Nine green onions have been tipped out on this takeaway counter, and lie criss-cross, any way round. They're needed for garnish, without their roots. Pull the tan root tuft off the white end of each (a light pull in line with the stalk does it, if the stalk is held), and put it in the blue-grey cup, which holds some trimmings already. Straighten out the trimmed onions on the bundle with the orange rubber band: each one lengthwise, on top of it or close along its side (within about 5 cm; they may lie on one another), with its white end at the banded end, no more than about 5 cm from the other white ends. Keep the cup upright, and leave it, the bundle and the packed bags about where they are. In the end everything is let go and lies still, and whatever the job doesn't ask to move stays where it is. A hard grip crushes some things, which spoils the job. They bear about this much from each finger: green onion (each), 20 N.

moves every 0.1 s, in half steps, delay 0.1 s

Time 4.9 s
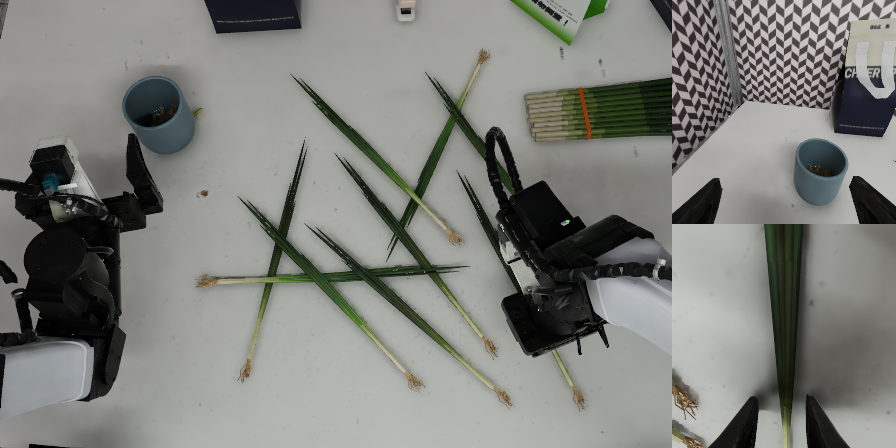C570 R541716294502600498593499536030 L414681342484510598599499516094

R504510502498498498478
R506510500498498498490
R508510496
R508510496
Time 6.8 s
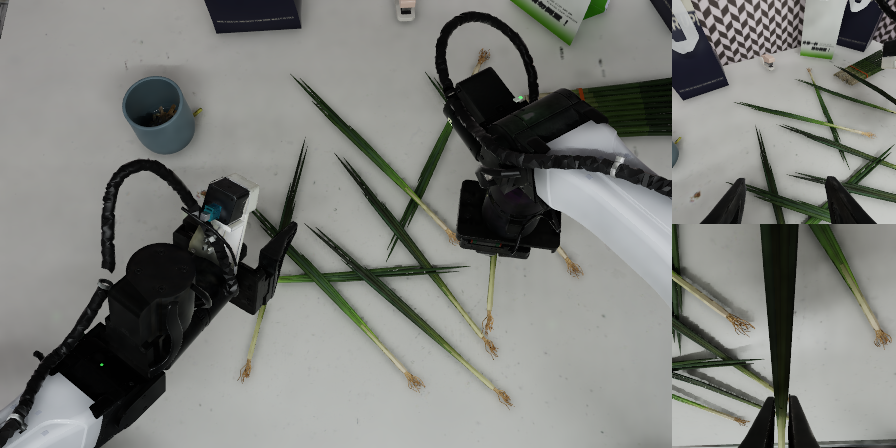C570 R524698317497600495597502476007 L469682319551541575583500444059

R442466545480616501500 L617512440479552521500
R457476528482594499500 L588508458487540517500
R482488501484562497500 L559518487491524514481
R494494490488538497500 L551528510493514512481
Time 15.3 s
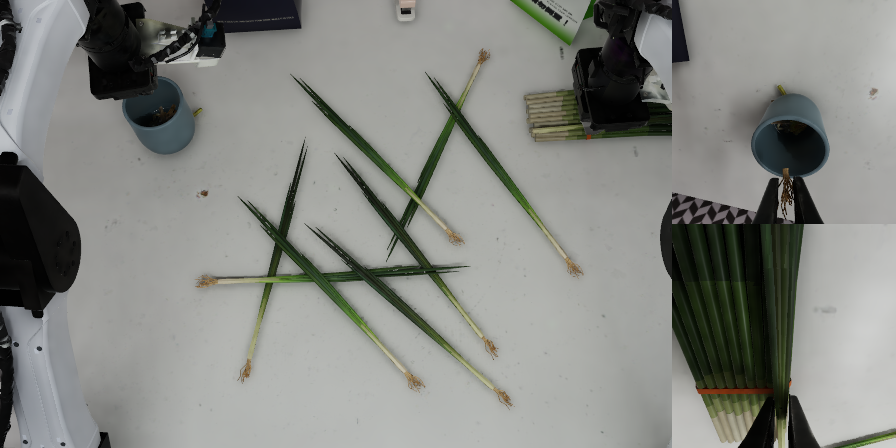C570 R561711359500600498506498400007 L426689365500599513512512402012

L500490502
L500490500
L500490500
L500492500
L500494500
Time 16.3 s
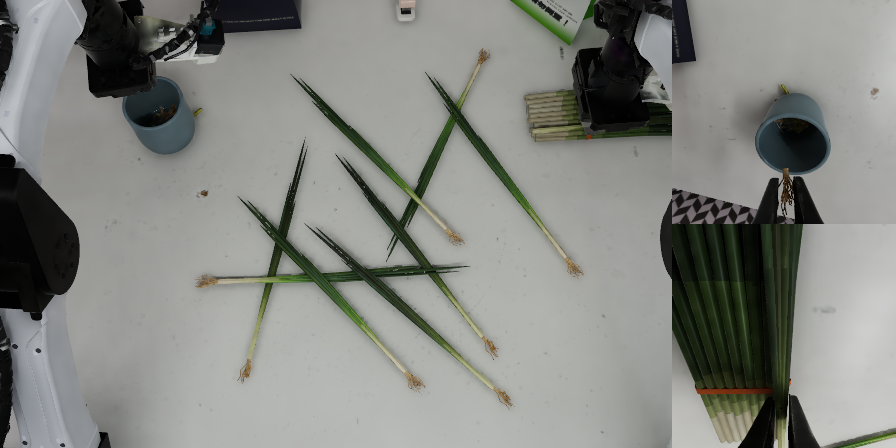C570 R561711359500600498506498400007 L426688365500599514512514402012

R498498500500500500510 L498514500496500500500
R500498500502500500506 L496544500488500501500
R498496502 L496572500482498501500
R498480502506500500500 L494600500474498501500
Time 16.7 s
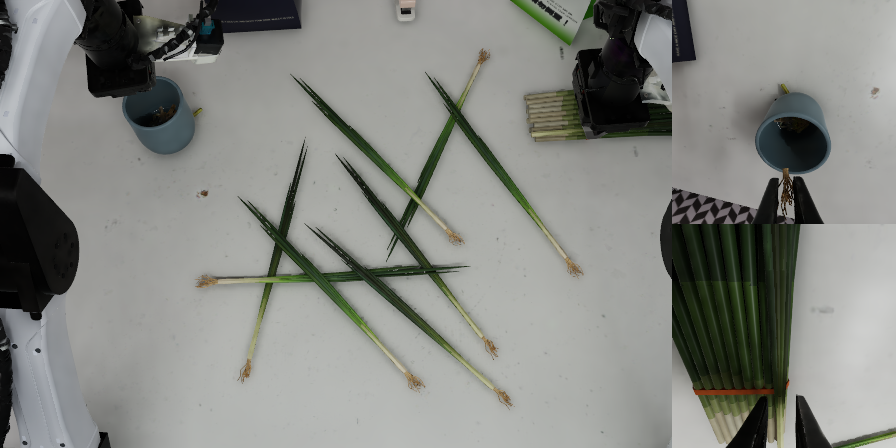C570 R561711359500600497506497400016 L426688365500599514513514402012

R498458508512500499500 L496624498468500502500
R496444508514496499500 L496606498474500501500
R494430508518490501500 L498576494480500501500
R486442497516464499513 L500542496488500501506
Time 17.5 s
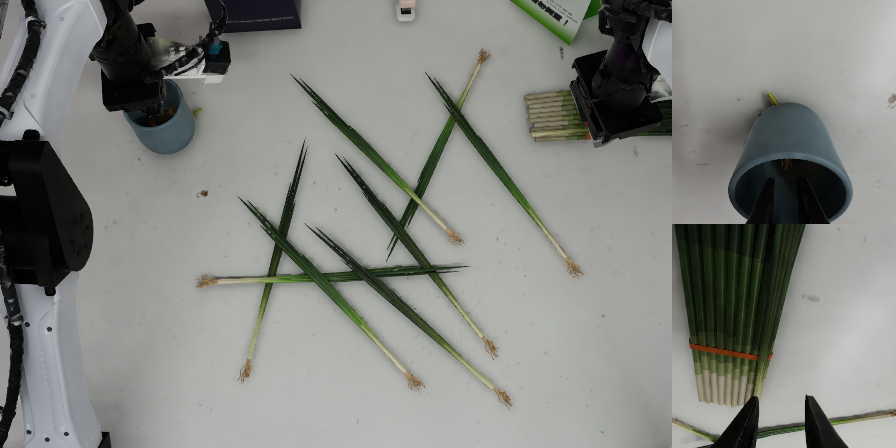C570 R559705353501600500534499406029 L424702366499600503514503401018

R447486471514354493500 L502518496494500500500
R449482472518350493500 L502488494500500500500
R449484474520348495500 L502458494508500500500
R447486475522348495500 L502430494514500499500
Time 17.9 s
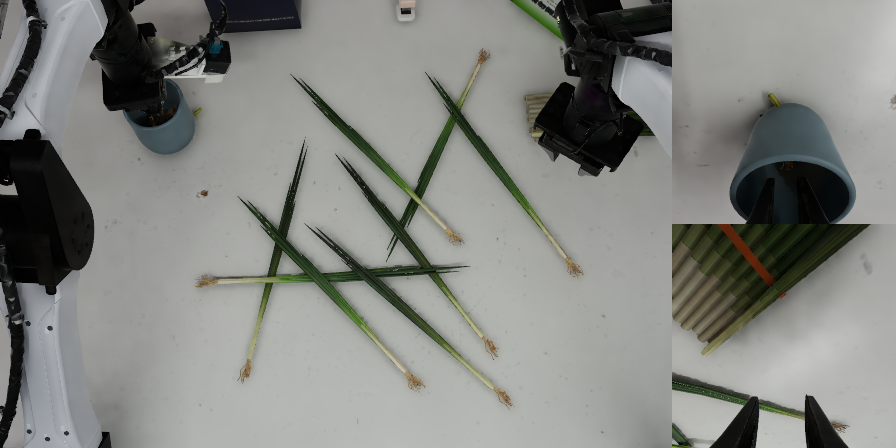C570 R551706343502600500586498449029 L424702366499600503514503401018

R445488475522348497500 L502402496520500499500
R451490478520360499500 L502412498520500499500
R453488482520372499500 L502438496514500499500
R466488496518406501500 L502470494
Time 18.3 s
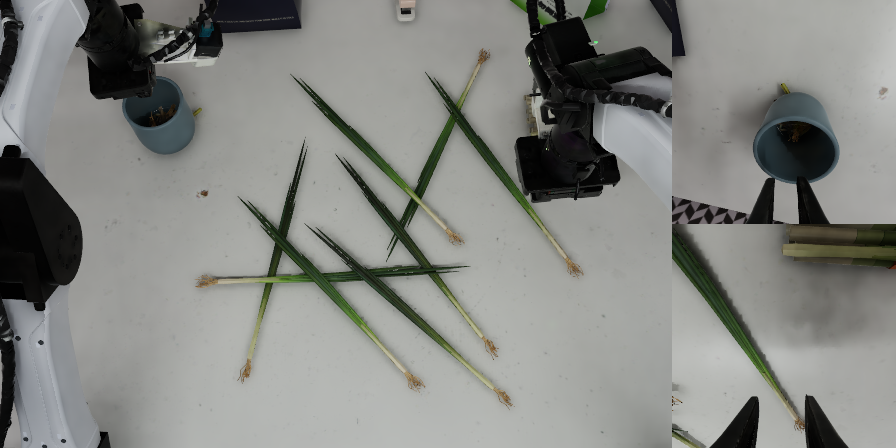C570 R544706333501600503599498516029 L424690366500599513514512402018

R472488501514432503500 L502490494
R481486513512460503500 L502496494
R485488515510476506500 L502498494
R485488513510486506500 L502496494
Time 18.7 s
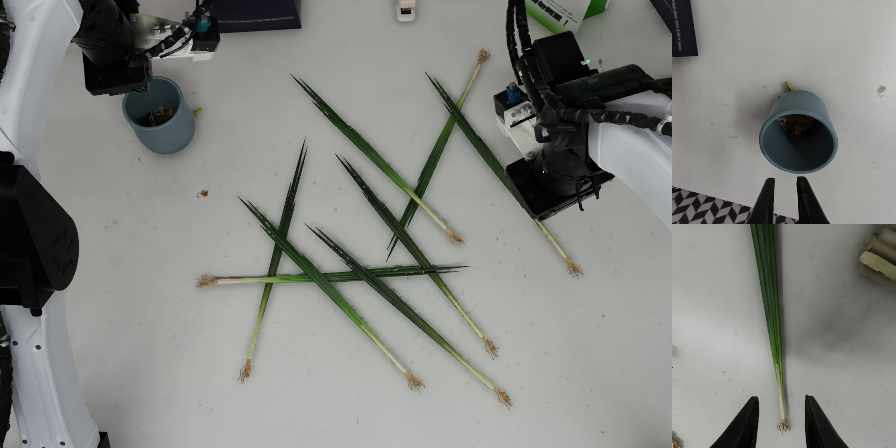C570 R543706331500600506589497546029 L424688366500599514514514402018

R485488513510490506500 L502496494
R486488511508492506500 L502496494
R486486511508494506500 L502496494
R486488511508494506500 L502496496
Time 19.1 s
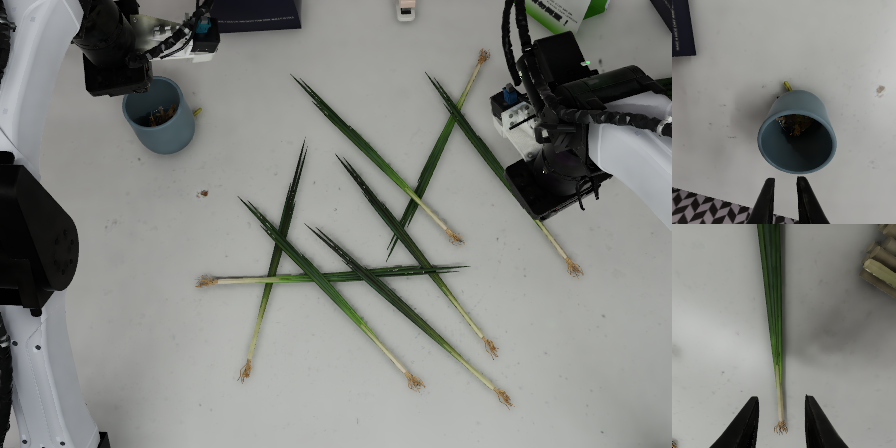C570 R542706332500600507587497549029 L424689366500599514514514402018

R488492507506496504500 L500494500
R492498502 L500496500
R496502500
hold
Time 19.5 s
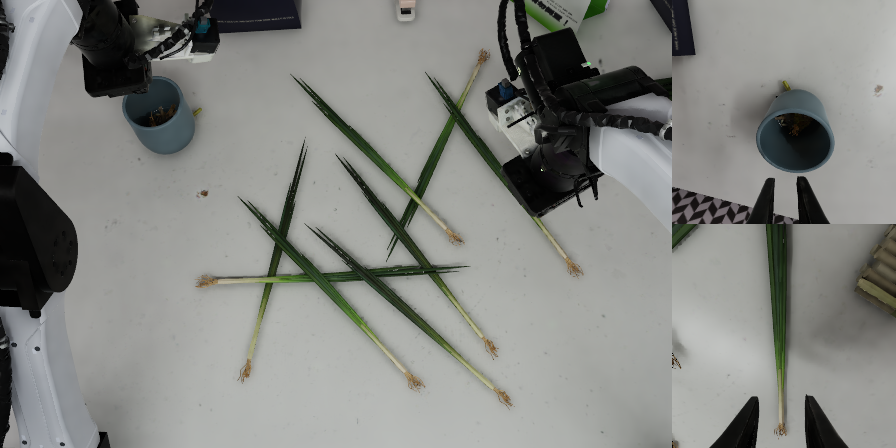C570 R541704333498599511586496551029 L424688366500599514514514402018

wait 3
R502508498496500500500
R502516498494502498500
R504540494488502497500
R506564490482502495500
R508576490480502493500
R508574490480500493500
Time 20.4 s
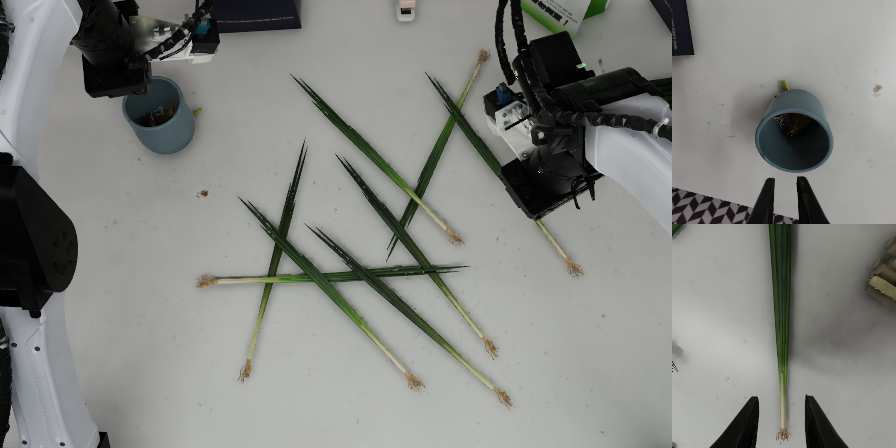C570 R541708332498600507586498551029 L424688365500599513514513402018

R506556494484500495500
R506544496488502497500
R504534500490502496500
R504530502492502496500
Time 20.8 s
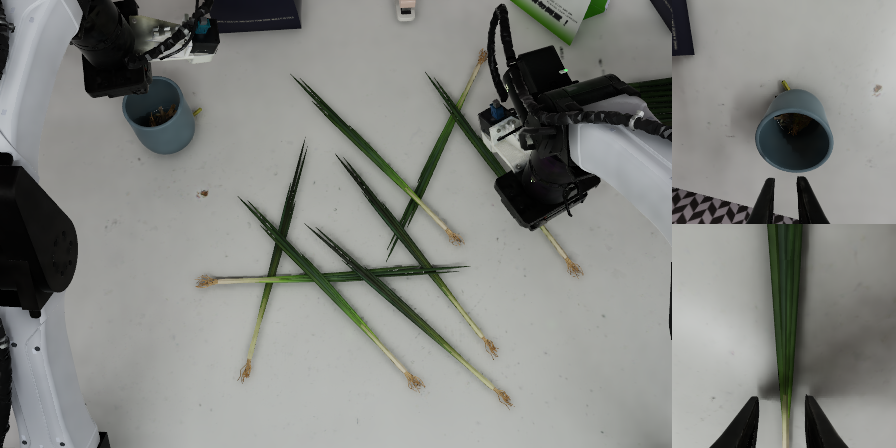C570 R541715331500600500586500551029 L424688366500599514514513402018

R504526502492500498479 L504498500500500498500
R502520504494500498479 L512498499502500494500
R504516502494500498490 L541496482503494482540
R504514498492502498500 L570496467505490470540
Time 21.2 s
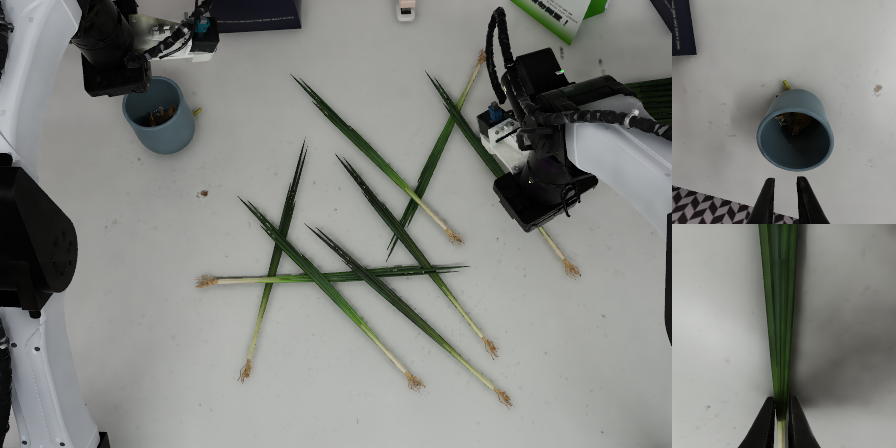C570 R541716331501600500586500551006 L424687365500599514515514402027

R506486494492502498500 L615496438508484456522
R506458490490502496500 L647494429511478443500
R502434494492506496500 L664492420515472437500
R500414498496512498500 L669488426519466433500
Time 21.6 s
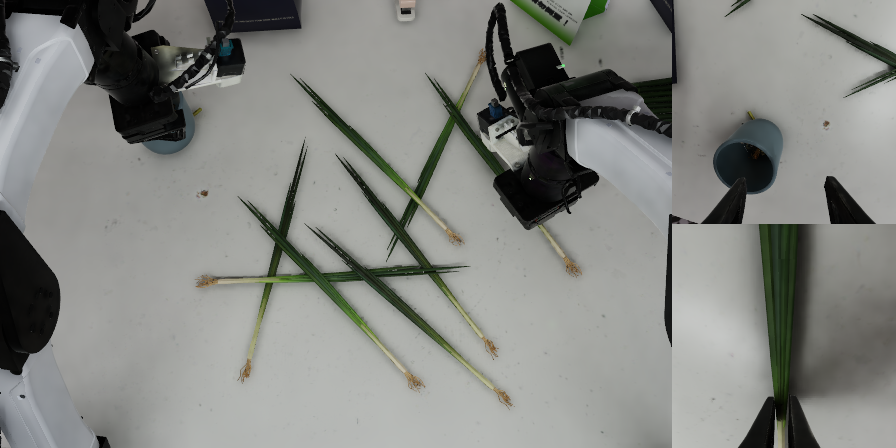C570 R541714331501600498586500551006 L439686351515598515524511404058

R486422491494538496500 L667486430523462431500
R473434481490562494500 L667484434525460431500
R453446474484596495500 L663480436529456431500
R440456469478620495500 L663474440531452428500
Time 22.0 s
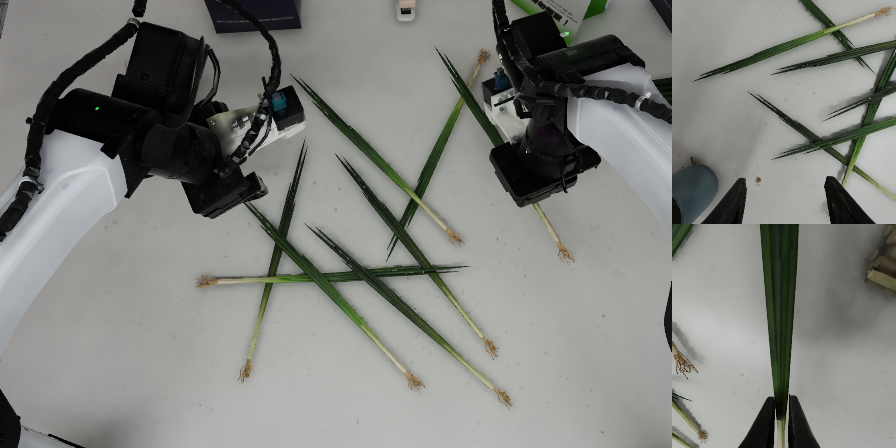C570 R537702333500600499593500537006 L463685332538589527541510409058

R437464471474638497500 L657470440533448428500
R437476473470648499500 L650466445535442430500
R447486475472638499500 L632472450529446437500
R453488478474626499500 L614476455521450443500
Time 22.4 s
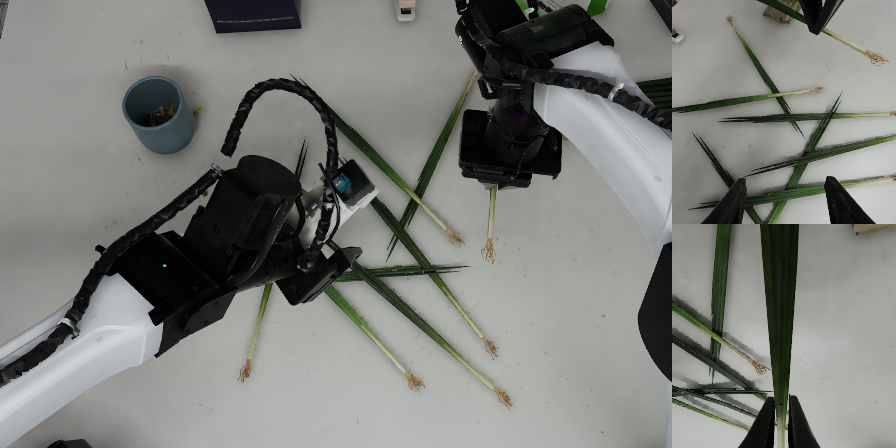C570 R525694332495600495598504478006 L487685313554572544557508418058

R471496483480594497500 L579488486514460459500
R483504487484568495500 L555500511507468472500
R498512490486542493500 L540528544502474490482
R504514494488524493500 L543546554498480500482
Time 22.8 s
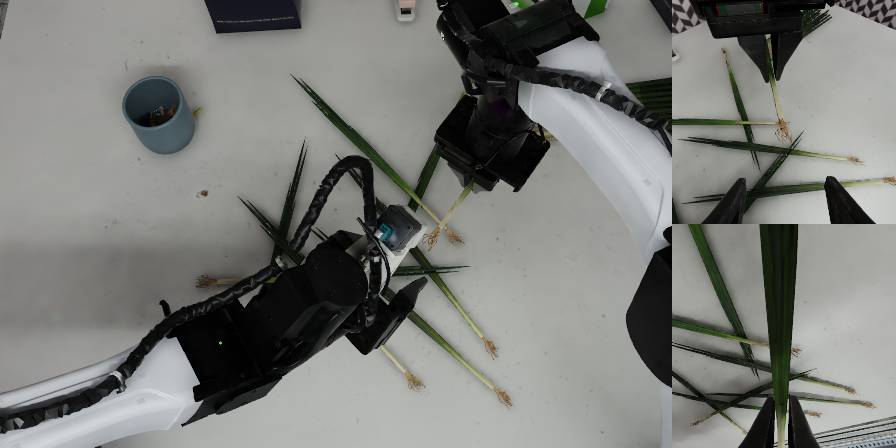C570 R520691331490599493580504440006 L500684307558560555568501427054

R504514494490514494500 L540534550500486502490
R504514496492510494500 L534520540502492498500
R506516496492508494500 L519506527504494496500
R506514496494504494500 L513504521506496496500
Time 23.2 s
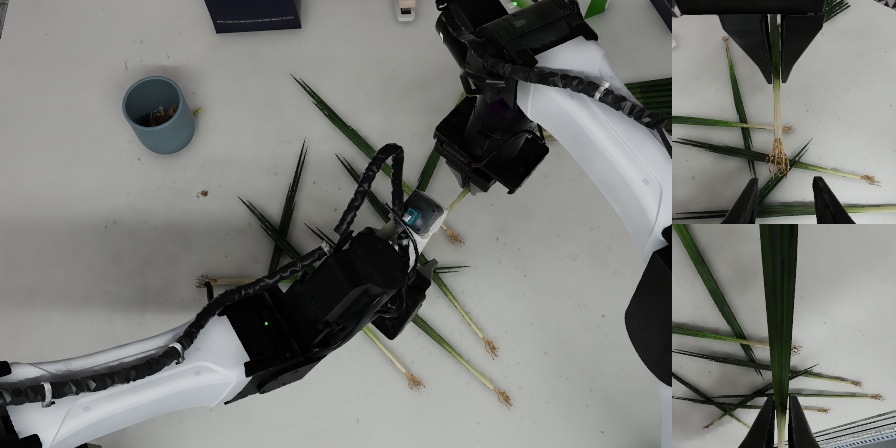C570 R520691331490599491575502434006 L505689311554563556572501430040

R504508498496502496500 L511506518504496498500
L511508518504496498500
L509508516504496498500
L509512516
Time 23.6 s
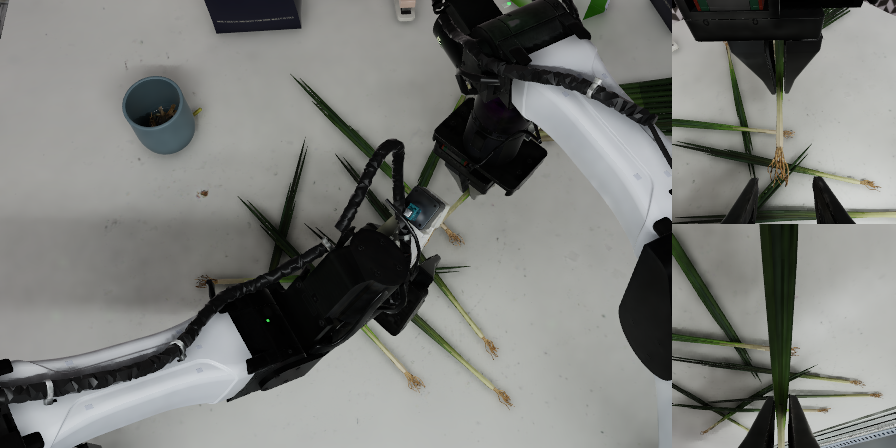C570 R520692330491599489574499433006 L505689312554562557572501431040

L507510514
L504502510
L502496506
L502496502
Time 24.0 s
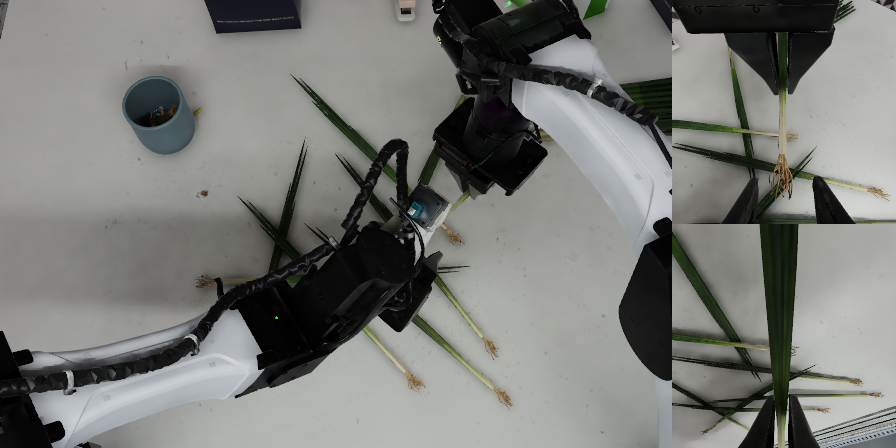C570 R520692330491599489574499433006 L506690313553562558573501432040

hold
hold
hold
hold
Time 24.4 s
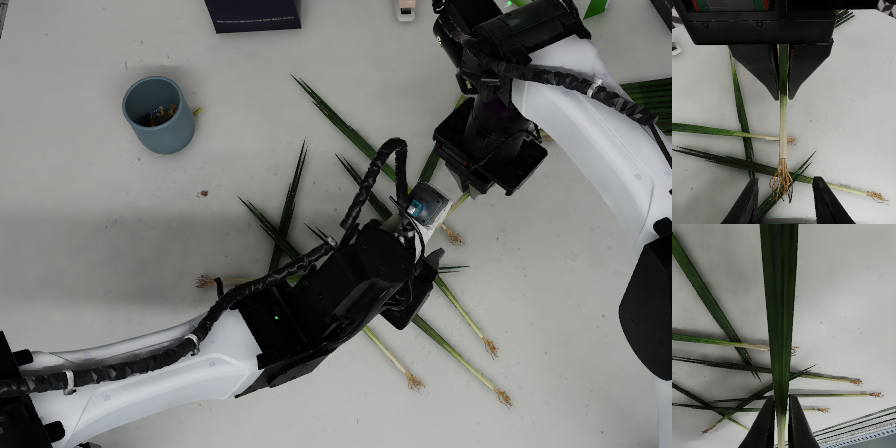C570 R520692330491599489574499433006 L507690314554561559573501432040

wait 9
L500502502
L502504506
L502504508
L505504512
L504498510
L506494508
L508492506
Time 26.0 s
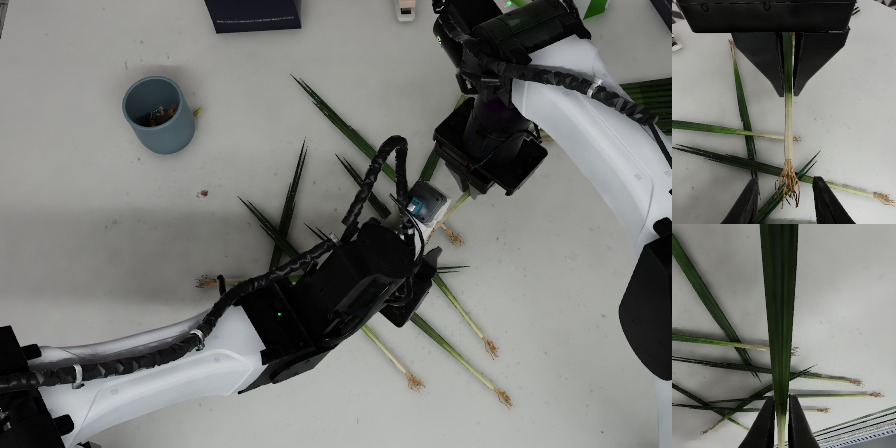C570 R520692330491599489574499433006 L506691315552562559574502433040

L508492504
L508492504
L508492504
L506494504
L504498502
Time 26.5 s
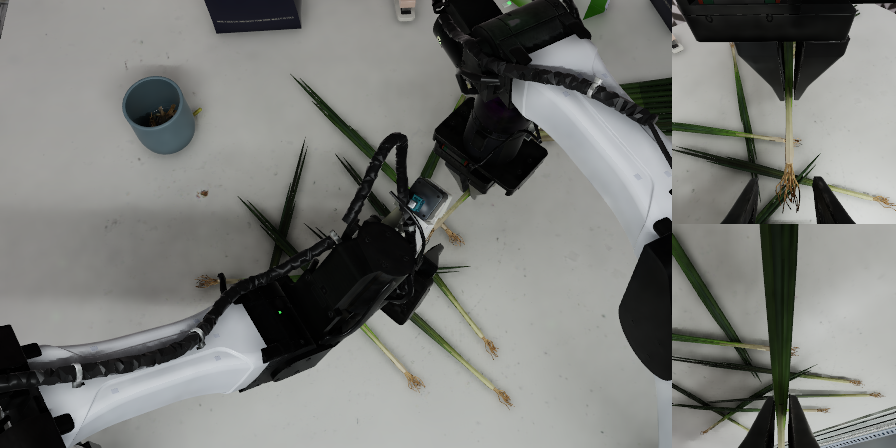C570 R520692330491599489574499433006 L507690315552561559574501433040

hold
hold
hold
hold
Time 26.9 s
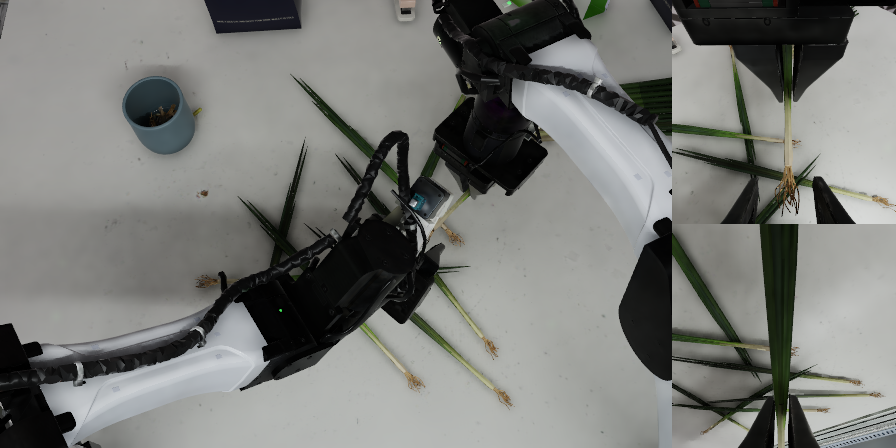C570 R520692330491599489574499433006 L507691315553561559574501432040

L500498500502500500470
L500498500500500500470
L500498500500500500484
hold
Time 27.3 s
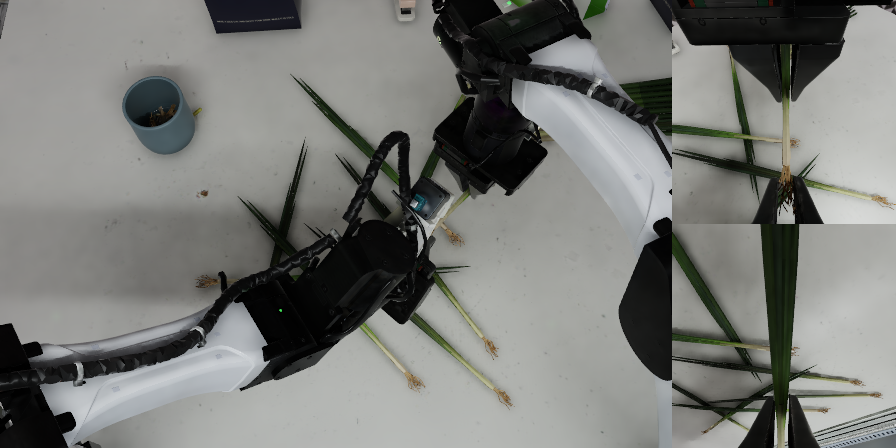C570 R520692330491599489574499433006 L507691315553561558573501432012

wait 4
R502500500
L498498498
R508502506 L485498487
R515504511 L475496475
R519506521500502500500 L468498467498502502500
R525508531502506498500 L462500466496502502500
R551514558506522498500 L447510482486512511500
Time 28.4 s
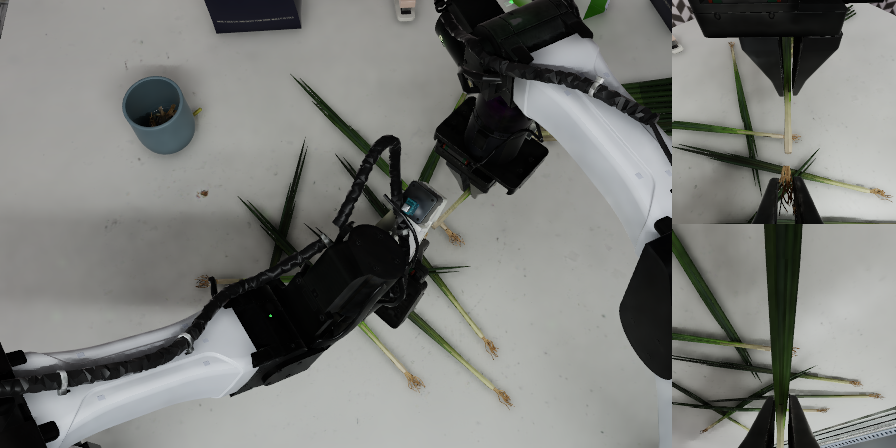C570 R521693331491599489574499433006 L505689314554561558573501432012

R566518577510536498500 L432522495477520519500
R593524604514554495500 L391524525467530532500
R612528625518568493500 L366518542464536540500
R622532632518578491500 L356504555466544544500
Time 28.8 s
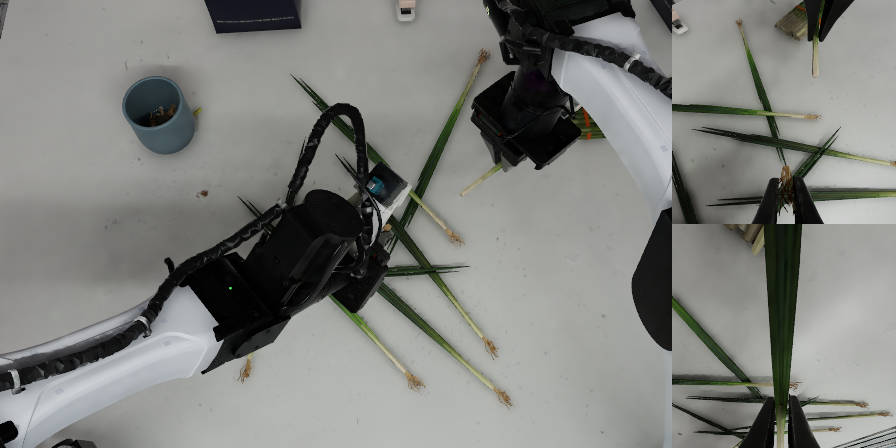C570 R533696342491599494561501421006 L492691319550571550570501429012

R624534632516582489500 L354502551466552546500
R612534621514578489500 L354518545464556552500
R599532607512572489500 L352534537461558558500
R570536575508554494500 L351534533461558558500
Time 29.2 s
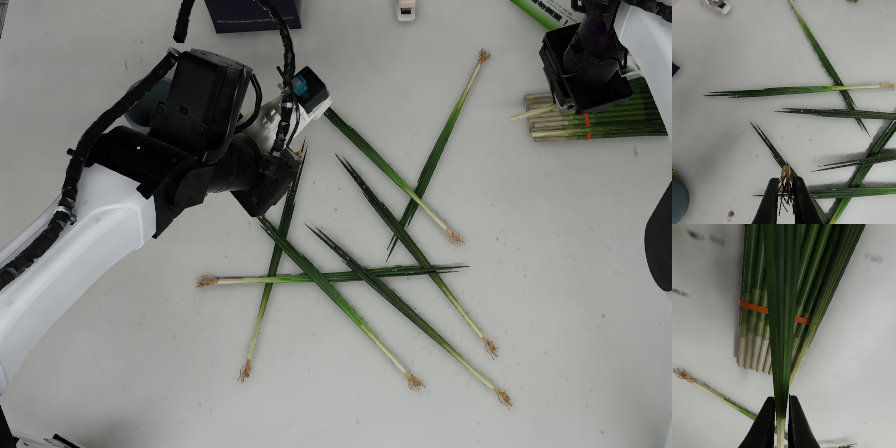C570 R553701364496600506527507404006 L468685340539584538560508421012

R545538554506540496500 L352524535465558558500
R521540519500524498500 L350518539469556558500
R506536506498516498500 L346516541471554559500
R504526498498510498500 L362518539475548553500
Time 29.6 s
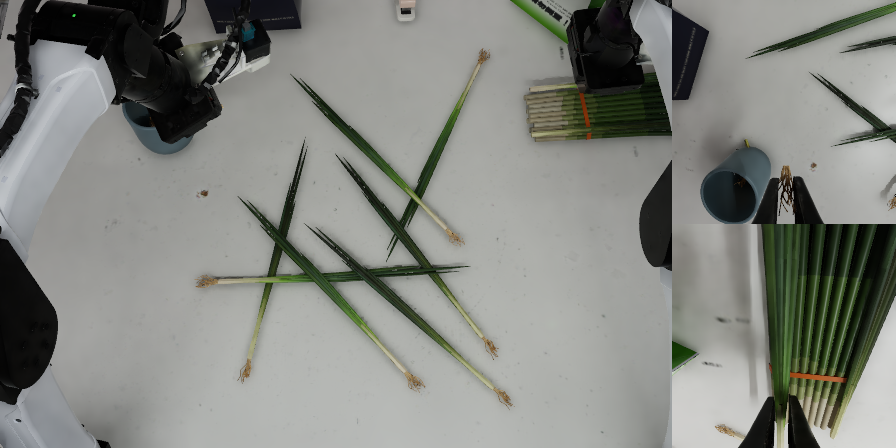C570 R560708372499600509509509401006 L444685357520595524539515409012

R504514500500508498500 L377518534476542549500
R502502506504506498500 L416520510480534535500
R502496508504506500500 L450518494481526523500
R502492508504506500500 L477520475481516513500
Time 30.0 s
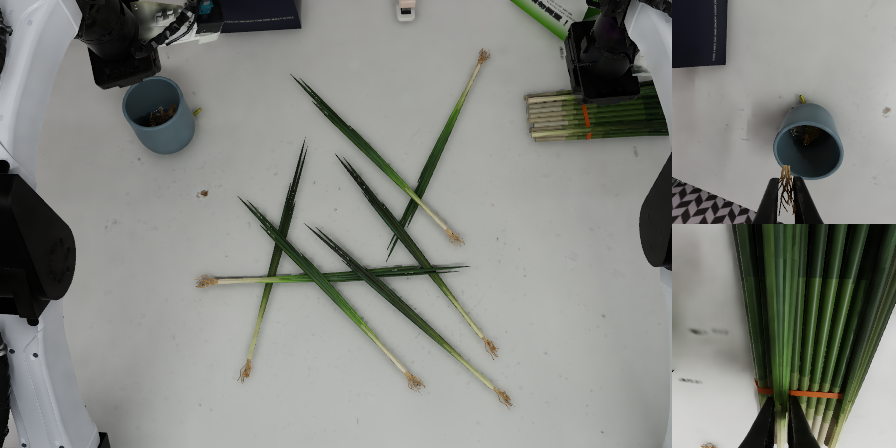C570 R560711370500600506508506400006 L427685369503598522520520404012

R502490508504506500500 L491518472482510507500
R502490508504506500500 L495520470484504505500
R502490508504504500500 L497520474484502503500
R502492506 L497520476486502501500
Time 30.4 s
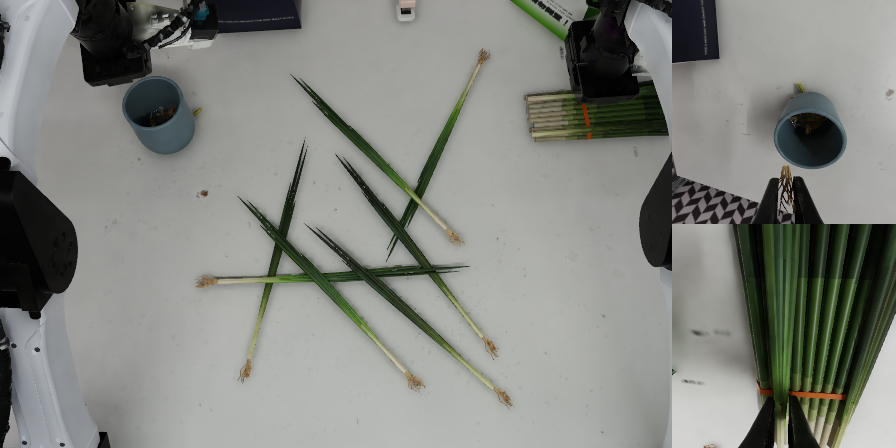C570 R560711371500600507506507400006 L425685369501598520514520403012

R502494506 L499520476486502501500
R500494504 L499518480488500501500
R500496502 L499516484490500500500
L499514488492500500500
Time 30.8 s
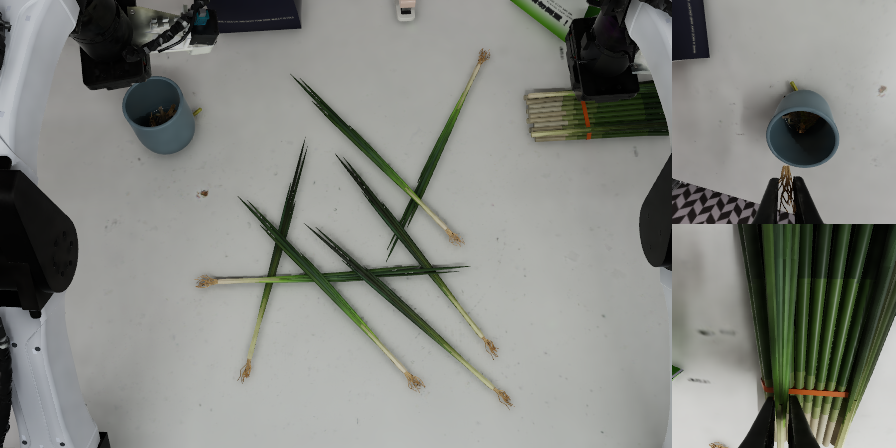C570 R560711371500600508505508400006 L425686367500599516513516402012

L500510492
L500504496
hold
hold
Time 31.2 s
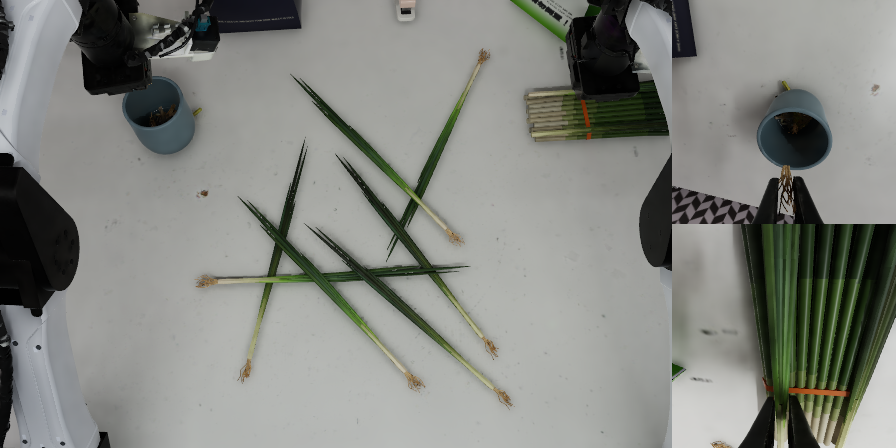C570 R560711372500600508505508400006 L425687365500599513513513402012

hold
hold
R500500498500500500510 L500506502
R500500498500500500510 L500514502498500500500
R500496498500500500506 L500542502492500500500
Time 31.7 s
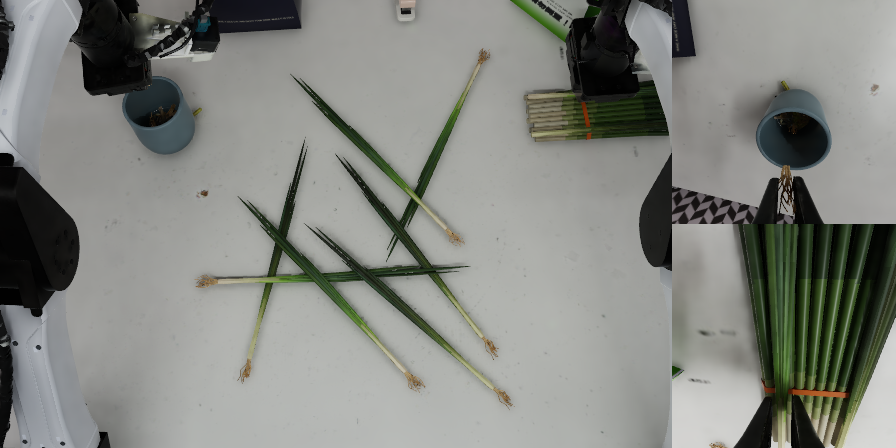C570 R560711371500600507505507400013 L425687365500599513513513402012

R500490502 L500566504486500501500
R500474502506500500500 L500586502480500501500
R500458504510500500500 L500592502480500501500
R496442504514496501500 L500564504488500501500
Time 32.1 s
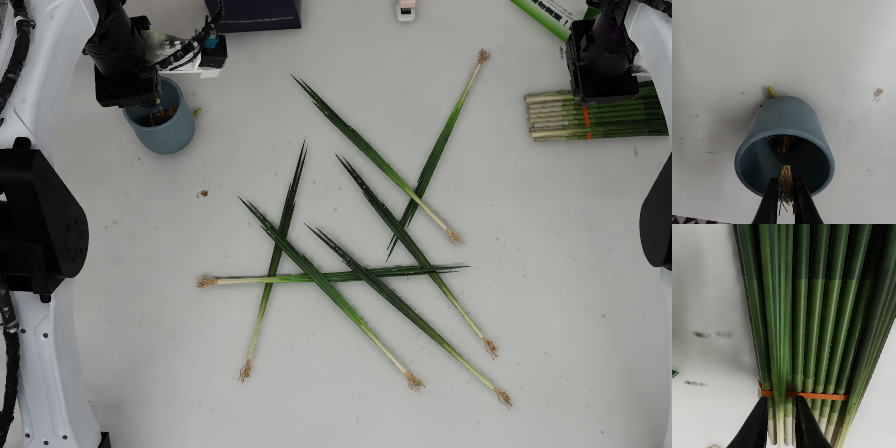C570 R561711371500600507505507400016 L425699364499600503513503401012

R490434504518490501500 L500532508496500500500
R471452473514464499514 L501502512504500500506
R451474444508438496514 L501492512506500500506
R423492406504404492507 L501492512
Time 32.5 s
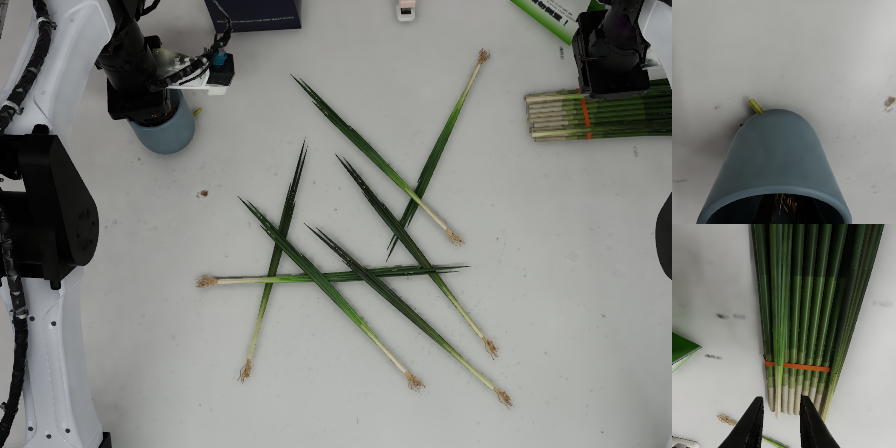C570 R560703367500599512512512401026 L425706363499600496513496401016

R404498386504380492500 L501492512
R396500375508364492500 L501486512508500500500
R396496375510356492500 L501480514508498500500
R398498379512354493500 L501450512516500499500
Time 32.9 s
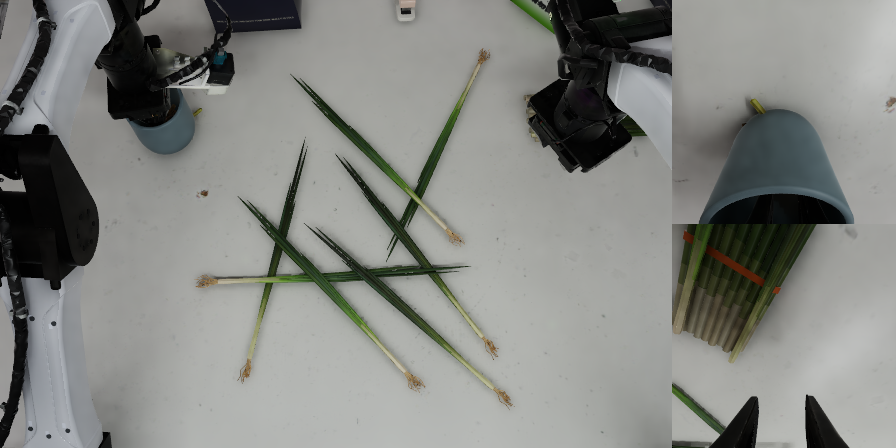C570 R546704343499600506563506422029 L425706364499600497513497401018

R398500379512352493500 L500420510522500499500
R400504373514352493500 L500394510528500499500
R402506369514354493500 L500370510532500498500
R404504368516356495500 L500386508530500499500
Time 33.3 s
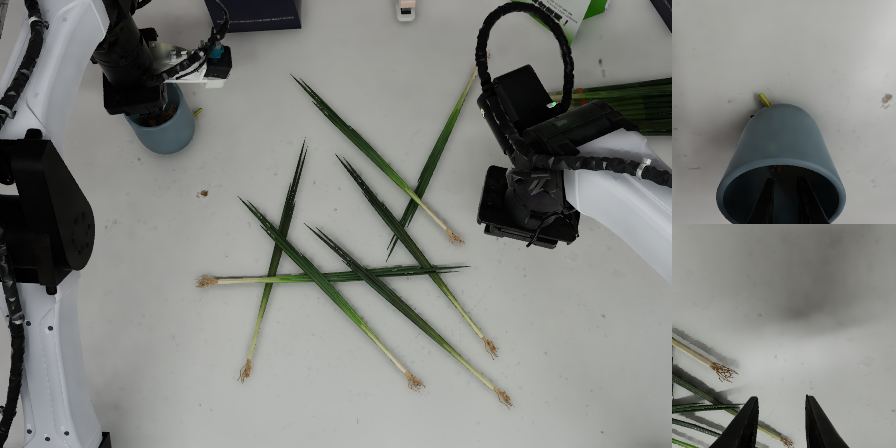C570 R532703322497600507597504476029 L425703364499600500513500401018

R404504372516358497500 L500414506522500499500
R417504392514378499500 L500444504514500499500
R430506409512396499500 L500462502510500500500
R455506448508430502500 L500464502508500500500
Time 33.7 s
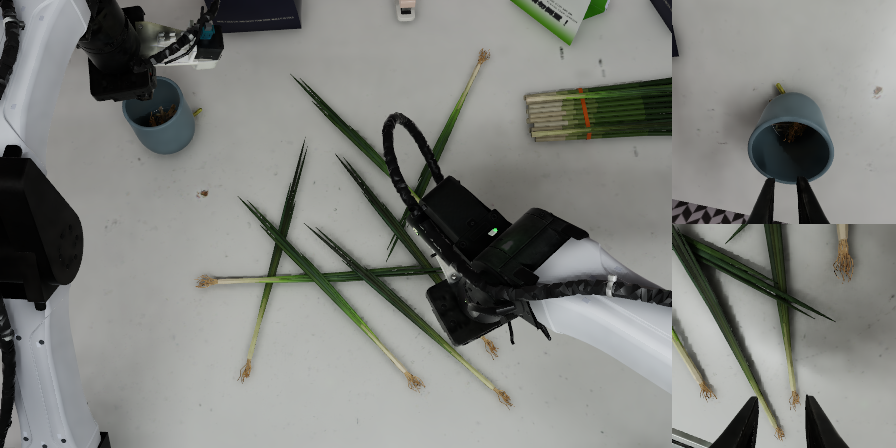C570 R517704296493599509585501552029 L425692365500600510513510401018

R475504473504456502500 L500464502508500500500
R486502493502476502500 L500464502510500500500
R490502498502486502500 L500466502508500500500
R492502498500492502500 L500468502508500500500
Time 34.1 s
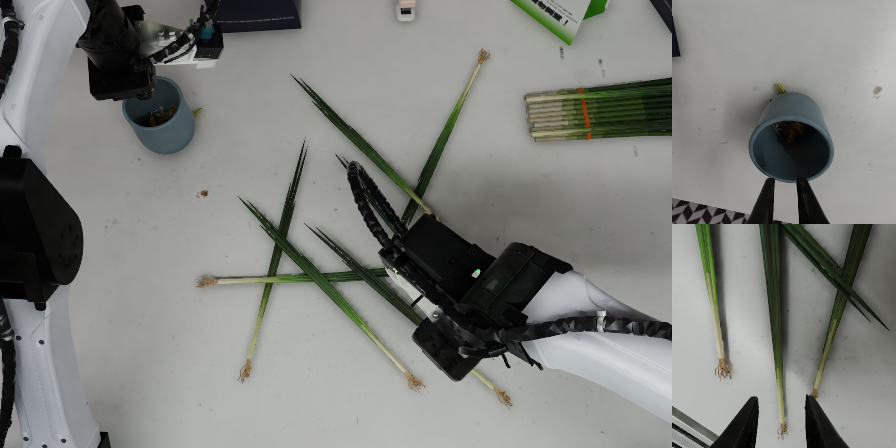C570 R513704291491599510572500570029 L425691365500599510513510401018

R492502498500494502500 L500472502508500500500
R492502498500494502500 L500480500
R492502498500494502500 L500490500
R492502496
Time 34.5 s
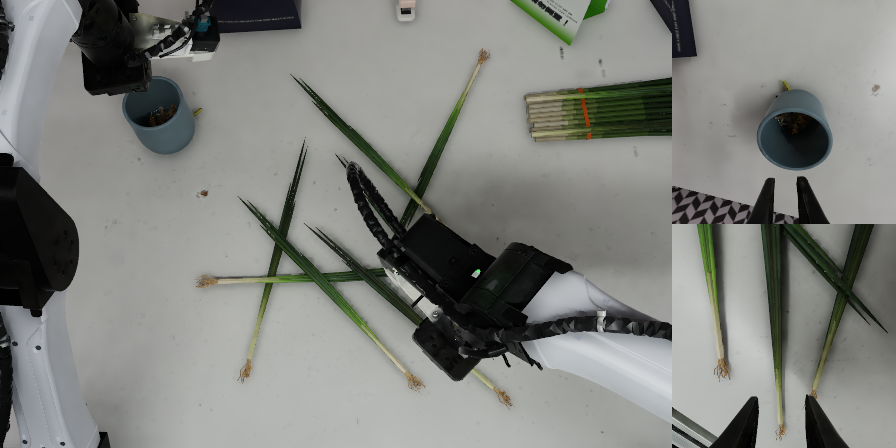C570 R513704291491599510571499571029 L425687366500599514513514402018

R494502496 L500510500
R496502498 L500510500
L500512500
L500510500
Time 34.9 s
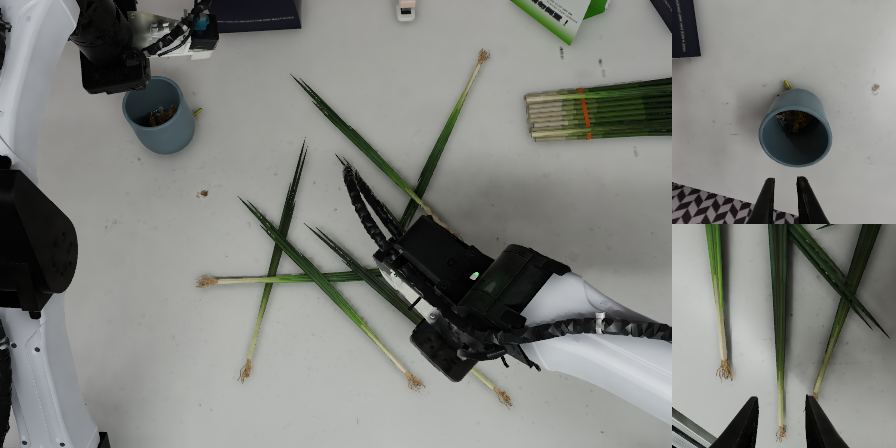C570 R513704291490599511569499572029 L425686366500599515513514402018

L500508502
L500506502
L500506502
L500506502
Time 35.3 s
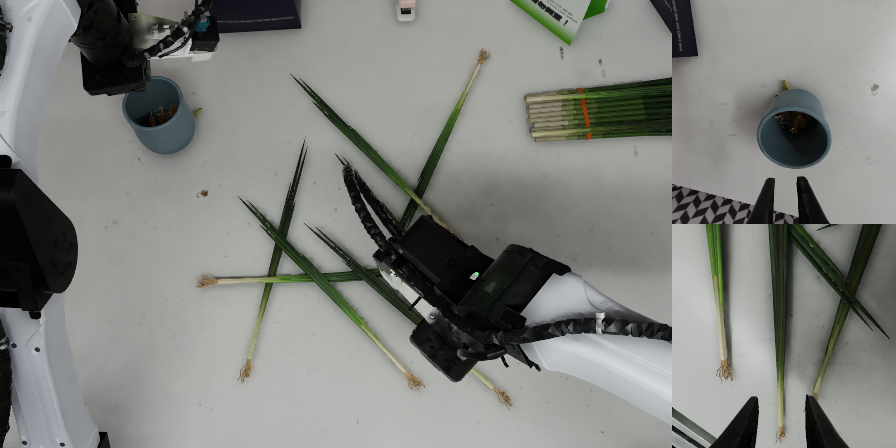C570 R512704291490599511569499572029 L425687365500599514513514402018

L500504502
L500504500
L500504500
L500504500
L500504500
L500504500
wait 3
L500504500
R500510500496502498500
R498516500496502496500
R496538502490502490500
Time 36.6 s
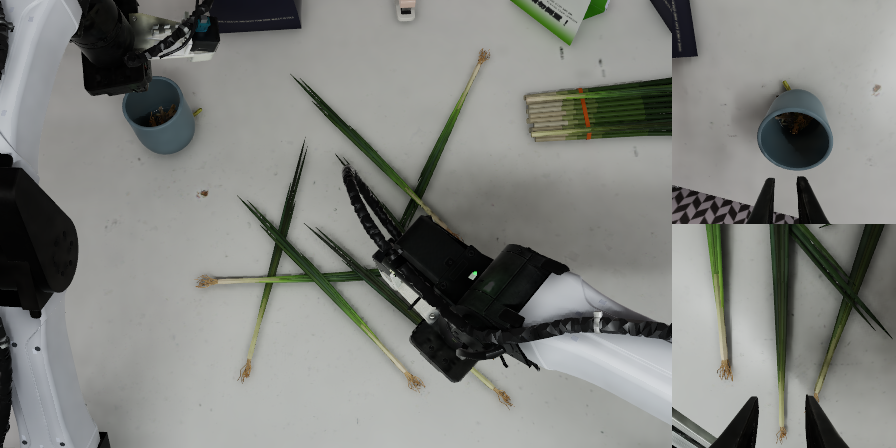C570 R513705291491599510569499572029 L425687366500599514513514402018

R492554504487502487500
R490552506487502487500
R486540511492502490500
R485520513496502496500
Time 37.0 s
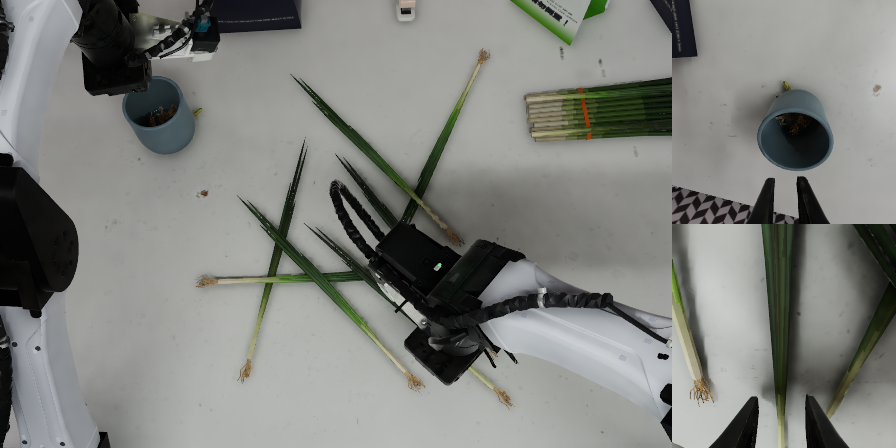C570 R514715290500600501569499572029 L425687366500599514513514402018

R487512513498502498500
R490512508498502498500
R494516506498502496500
R492516506498502496479
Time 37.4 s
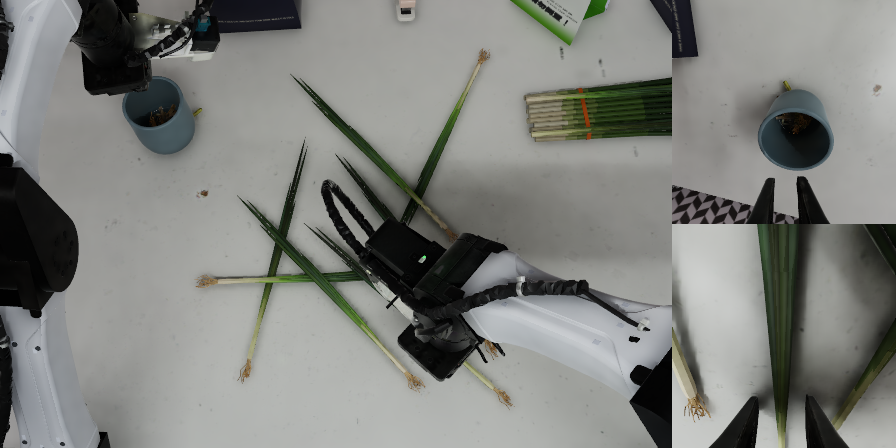C570 R513716290502600499569499572029 L425687366500599514513514402018

R494516506498502498479
R498516502498502496489 L502500500
R504514498 L504500500500500498500
R508484494496502496500 L524498491503498488540
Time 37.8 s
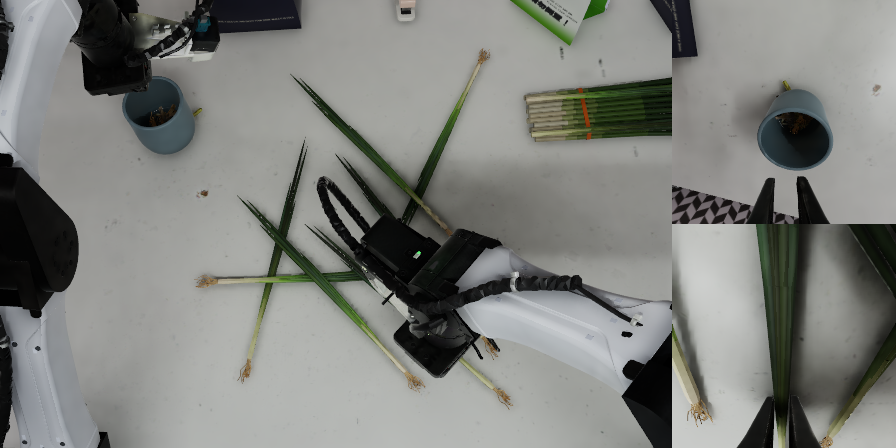C570 R512716291502600498569499572007 L425687366500599514513514402018

R512456491496502494500 L545496480507496476540
R504430500500508498500 L584492446510490457521
R496404510504512502500 L613466425517484441500
R499408524506540504500 L640442409529480431500
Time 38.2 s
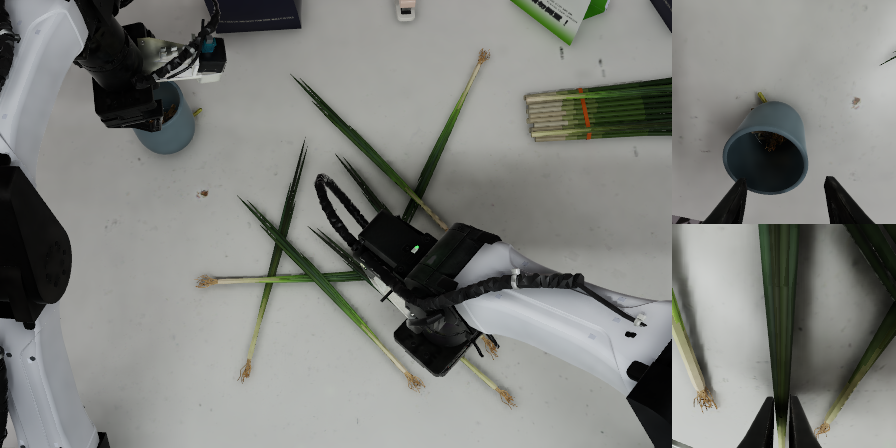C570 R512713291504600497570499572007 L429693358508599508517507402057

R506422532504564502500 L656436408534476422500
R514440541500598498500 L658442408536474420500
R518446547498620496500 L656450412534472418500
R517448553498636496500 L652448417538468418500
